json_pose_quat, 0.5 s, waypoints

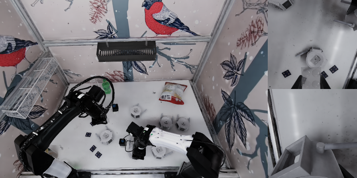R 135 -50 62, -8 28 -96, 99 -10 -11, 78. L 258 123 210, 7 -28 -96, -97 -26 1, 28. Camera -97 -62 895, 65 2 -76, 0 -100 -3
{"right": {"position": [0.135, -0.050, 0.062], "rotation": [0.133, -0.738, -0.659, -0.062], "gripper": 0.078}, "left": {"position": [0.258, 0.123, 0.210], "rotation": [0.091, 0.786, -0.601, 0.111], "gripper": 0.028}}

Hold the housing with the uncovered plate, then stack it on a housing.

{"right": {"position": [0.163, -0.022, 0.089], "rotation": [0.313, -0.763, -0.537, -0.175], "gripper": 0.066}, "left": {"position": [0.259, 0.123, 0.209], "rotation": [0.089, 0.785, -0.603, 0.111], "gripper": 0.023}}
